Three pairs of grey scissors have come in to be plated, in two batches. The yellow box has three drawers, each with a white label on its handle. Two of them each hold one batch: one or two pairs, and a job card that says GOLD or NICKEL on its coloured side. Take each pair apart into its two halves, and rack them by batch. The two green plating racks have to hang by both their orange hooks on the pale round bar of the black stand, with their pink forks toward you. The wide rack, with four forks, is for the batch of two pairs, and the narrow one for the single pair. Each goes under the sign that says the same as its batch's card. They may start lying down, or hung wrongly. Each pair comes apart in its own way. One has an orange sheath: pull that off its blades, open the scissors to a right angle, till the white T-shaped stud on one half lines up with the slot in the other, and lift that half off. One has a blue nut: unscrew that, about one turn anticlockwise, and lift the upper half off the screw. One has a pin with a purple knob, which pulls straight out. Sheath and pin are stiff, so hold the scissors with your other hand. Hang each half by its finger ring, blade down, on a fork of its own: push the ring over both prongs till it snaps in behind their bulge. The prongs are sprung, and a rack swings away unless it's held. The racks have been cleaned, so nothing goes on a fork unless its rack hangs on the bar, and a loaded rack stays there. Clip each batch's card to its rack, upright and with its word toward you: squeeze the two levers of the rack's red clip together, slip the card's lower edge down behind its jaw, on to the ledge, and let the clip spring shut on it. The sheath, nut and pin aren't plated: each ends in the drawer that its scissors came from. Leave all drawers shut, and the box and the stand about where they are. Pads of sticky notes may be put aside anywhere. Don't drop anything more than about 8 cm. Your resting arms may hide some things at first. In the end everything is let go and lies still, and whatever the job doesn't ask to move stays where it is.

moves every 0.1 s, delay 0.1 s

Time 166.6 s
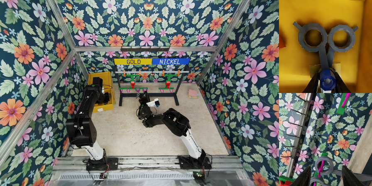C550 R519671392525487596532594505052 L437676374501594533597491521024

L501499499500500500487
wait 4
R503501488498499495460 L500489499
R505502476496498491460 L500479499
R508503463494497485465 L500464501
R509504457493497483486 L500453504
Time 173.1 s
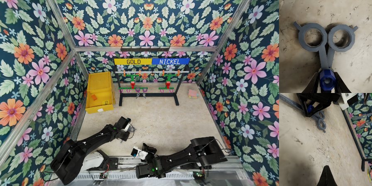C550 R508698304473546584540425554000 L477714324523594524587491452024

R478515502503494477500 L499502499
R476515503503494476500
R474516504503495477500
R472516504503495477500
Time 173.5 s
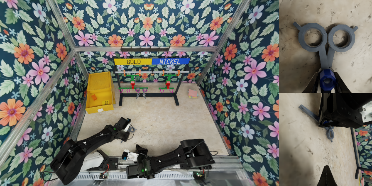C550 R496700303475551582522420556000 L477714323523594524587491452024

R476516505503495478500
R478516505503495479500
R483516505503496481500
R492516505503498484500
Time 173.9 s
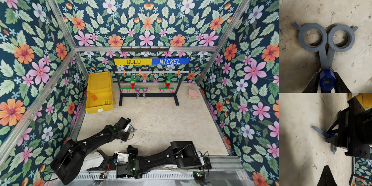C550 R484701303478554581507418557000 L477714324523594525587491452024

R495516505503498486500
R502515506503500488500
R504514506503500491500
R506513506503501492500
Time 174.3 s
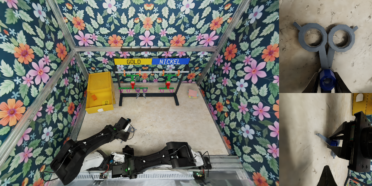C550 R480702303480556580499418557000 L477714324523594525587491452024

R506513506503501494500
R506513505503502494500
R506513505503502495500
R505511505502502496500
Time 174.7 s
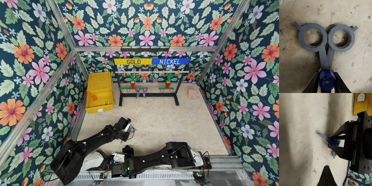C550 R481703303481556580496418557000 L477714324523594525587491452024

R504505504502501498500
R502500503
R501499502
hold
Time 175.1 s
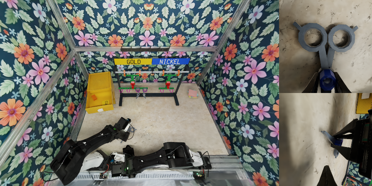C550 R482706304484557581494418556000 L477714324523594525587491452024

hold
hold
hold
hold
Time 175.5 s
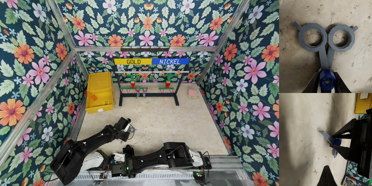C550 R482705304484556582494417555000 L477714324523594525587491452024

hold
hold
hold
hold
